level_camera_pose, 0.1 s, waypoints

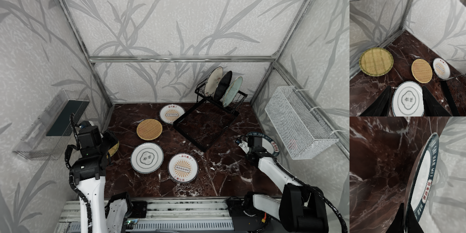R 475 802 395, 54 70 47, 49 -72 49, 5. L -306 583 364, -21 56 80, 79 -39 48, 47. Camera 883, 0 77 64, 100 0 0
R619700349554570547549428549005 L423646341479556580579461548047

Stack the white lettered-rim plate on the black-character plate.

R621696350559564549549424542000 L423646341480557580579461547047
